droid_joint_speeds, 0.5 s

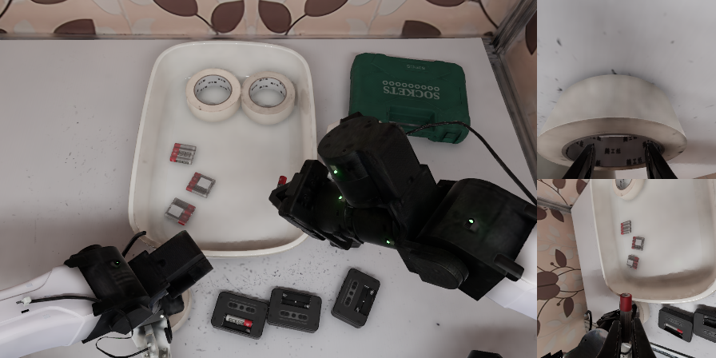R joints 48 70 63 -38 -1 71, 234 -43 235, 46 54 -70, -20 -71 -68, 8. L joints -54 80 39 -44 -15 112, 164 154 39, 26 8 -96, -26 97 2, 47. Camera 0 2 729, 47 -5 -88, -4 -100 4

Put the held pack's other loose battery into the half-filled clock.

[0.37, 0.54, 0.34, -0.68, -0.02, -1.34, 1.00, 0.17, -0.32, 0.35, -0.75, 0.00, -0.01, 0.51]
